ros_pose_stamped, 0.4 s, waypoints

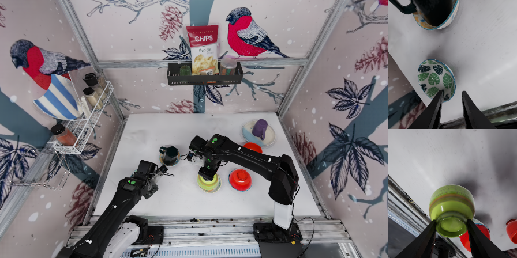R 228 -8 133, 1 3 -100, 87 -50 -1, 51. L 201 284 94, 43 10 -90, -65 -65 -38, 32. Camera -120 65 881, 65 -1 -76, -2 -100 -1
right_pose: {position: {x: 0.2282, y: -0.0079, z: 0.1333}, orientation: {x: -0.865, y: -0.501, z: -0.012, w: 0.013}}
right_gripper: {position: 0.0509}
left_pose: {position: {x: 0.2007, y: 0.2841, z: 0.0944}, orientation: {x: -0.891, y: 0.394, z: -0.178, w: 0.136}}
left_gripper: {position: 0.0316}

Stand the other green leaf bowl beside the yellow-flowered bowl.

right_pose: {position: {x: 0.2247, y: -0.0158, z: 0.1284}, orientation: {x: -0.865, y: -0.501, z: 0.005, w: 0.001}}
right_gripper: {position: 0.0441}
left_pose: {position: {x: 0.1969, y: 0.2869, z: 0.0915}, orientation: {x: -0.895, y: 0.390, z: -0.167, w: 0.140}}
left_gripper: {position: 0.0319}
